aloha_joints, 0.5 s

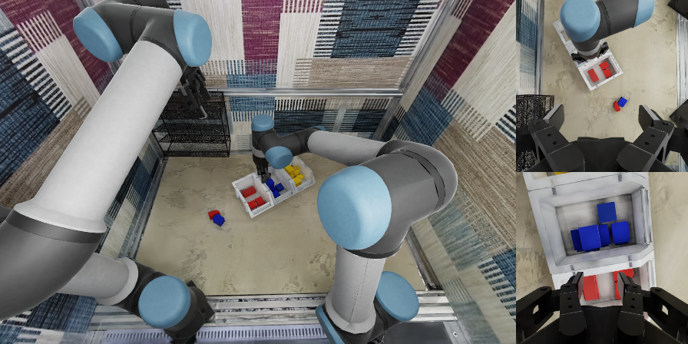R joints -212 -71 102 -121 -90 92, 481 32 136, -1 0 -100, -94 -34 1, 41. L joints -155 -96 75 -75 -105 67, 440 199 520, 0 -28 -96, -100 0 0, 85. Camera -106 57 884, 63 -1 -77, -2 -100 -1
[-2.700, -1.677, 1.311, -1.314, -1.831, 1.162, 1.00, -3.706, -1.240, 1.783, -2.109, -1.569, 1.608, 0.48]

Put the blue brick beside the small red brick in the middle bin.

[-2.700, -1.677, 1.311, -1.314, -1.831, 1.162, 1.00, -3.416, -1.187, 1.761, -2.144, -1.571, 2.526, 0.56]
